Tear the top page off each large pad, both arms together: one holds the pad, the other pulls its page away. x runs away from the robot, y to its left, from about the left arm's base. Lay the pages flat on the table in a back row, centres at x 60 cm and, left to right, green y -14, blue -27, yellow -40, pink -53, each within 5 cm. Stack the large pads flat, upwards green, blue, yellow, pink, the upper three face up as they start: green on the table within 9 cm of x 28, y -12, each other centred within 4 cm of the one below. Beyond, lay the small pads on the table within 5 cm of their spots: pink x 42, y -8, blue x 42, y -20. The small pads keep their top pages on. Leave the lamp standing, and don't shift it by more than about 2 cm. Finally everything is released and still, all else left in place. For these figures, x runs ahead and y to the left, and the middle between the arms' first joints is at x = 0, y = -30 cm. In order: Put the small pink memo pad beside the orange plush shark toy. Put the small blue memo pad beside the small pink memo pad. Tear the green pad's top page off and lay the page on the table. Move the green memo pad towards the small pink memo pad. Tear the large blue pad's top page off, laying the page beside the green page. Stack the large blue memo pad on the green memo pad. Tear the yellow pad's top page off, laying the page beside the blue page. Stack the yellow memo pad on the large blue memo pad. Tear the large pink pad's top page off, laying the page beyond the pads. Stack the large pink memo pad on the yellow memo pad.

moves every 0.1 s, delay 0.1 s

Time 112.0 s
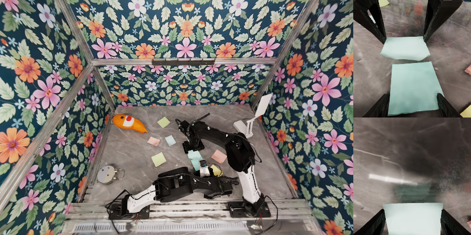C550 R524713364501600496597500524074 L531719342480548585597499524067

R502484507502501502500 L498478499
R501484507502501502500 L501479500
R500484508503501503500 L503479501
R500484509503501503500 L504480501501500496500
R500486508503500503500 L505480501502500496500
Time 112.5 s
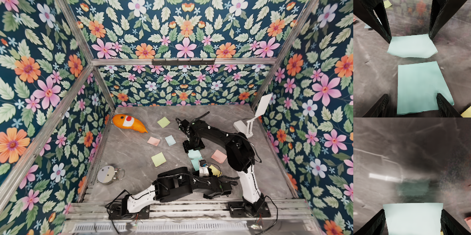C550 R525712364500600495597501523074 L529719341478549584597504524067

R499488505503500502500 L505480501502500496500
R499491502 L505480502502500495500
R499492501 L506480502502500495500
R499492501 L508482503503500494500
R499492501 L509482504505500494500
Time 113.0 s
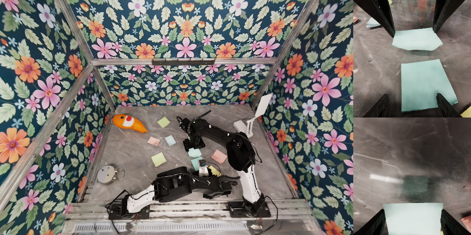C550 R525711365500600496597501523074 L528718340476552582597507523067

R499494501 L510483505506500493500
R499497501 L509485505506500493500
L508488505506500494500
L506492504505500496500
L504496503504500497500
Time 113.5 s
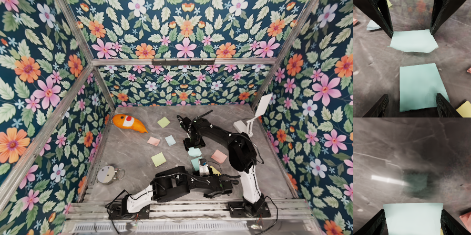C550 R525709365498600498597502523074 L530715341479551583597502523067

L502498502
hold
hold
hold
L499502499
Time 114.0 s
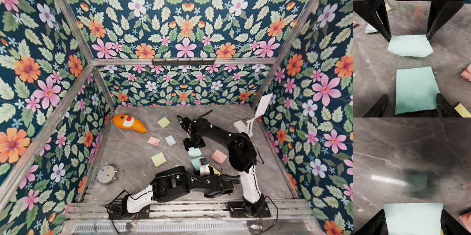C550 R525709365498600498597502523074 L530714342480549585597500523067

L498502499
L499502499
L499502499
L499502499
L499502499
L499503500497499501526
L500503501494498500526
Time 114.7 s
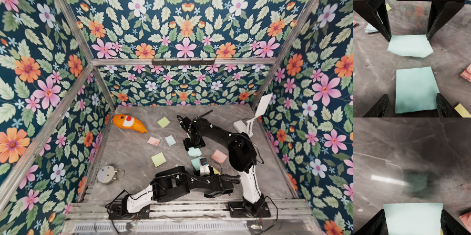C550 R525709365498600498597502523074 L531714342480549585597499523078

L501505503488496499514
L503507504482494497500
L503511505478493496500
L502515503476493497500
L499520500479496499500
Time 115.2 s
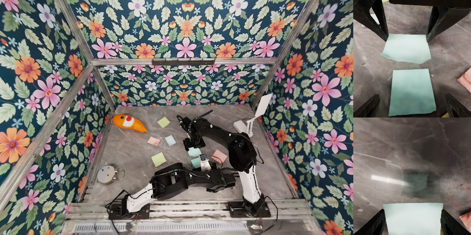C550 R525709365498600498597502523074 L532713344478560577595497530091

L498523498483498501500
L497525496487500503500
L498524496490501504500
L498524497492501504500
L498524498494501504500
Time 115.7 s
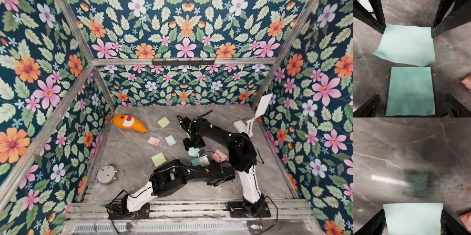C550 R525709366498600498597502523074 L533715344478571567594498534091

L498524498495501504500
L499523499495501504500
L498522499495501504500
L498521498495501504500
L498519499496501503500
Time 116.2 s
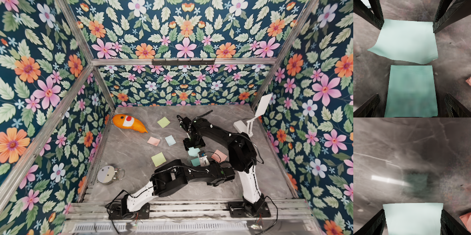C550 R525709366498600498597502523074 L532717344477571566594499534091

L498519499496501503500
L498518498496501503500
L497518498496501504500
L497517498496501504500
L497512499497500503500
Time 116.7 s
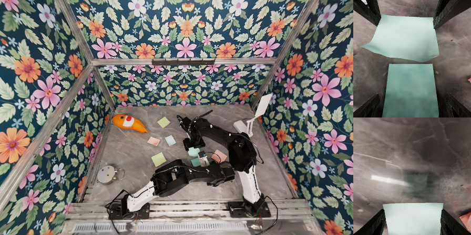C550 R525709366498600498597502523074 L532720344476572565594501533091

L499505499
L499504499
L499504499
L499504499
L499504499
L499503499
L499503499
L499503499
L499503499
L499503499
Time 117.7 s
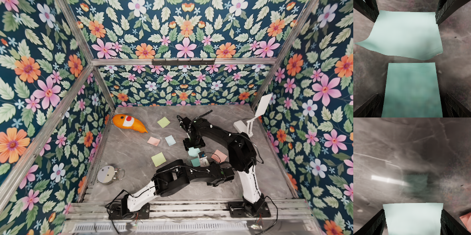C550 R525709366499600498597502523074 L532721344476572565594501533091

L499503499
L499503499499500500495
L499503499499500500495
L498502499499500500494
L499503499499500500494
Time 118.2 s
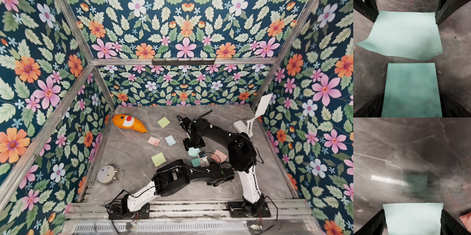C550 R525709366499600498597502523074 L532721344476572565594501533087

L499503499499500500494
L499503499499500500494
L499503498499500500494
L499502498499500500494
L499502498499500500494
